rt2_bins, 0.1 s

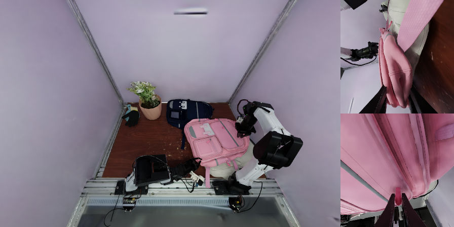R 280 -412 154, -18 -3 -98, -26 -96 8, 12. L 143 -120 82, 51 -85 -13, 10 21 -97, 33. Camera -51 61 790, 64 1 -77, 0 -100 -1

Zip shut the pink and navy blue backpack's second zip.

0 137 129 128 128 127 145 255 128 128 128 128 128 128 255
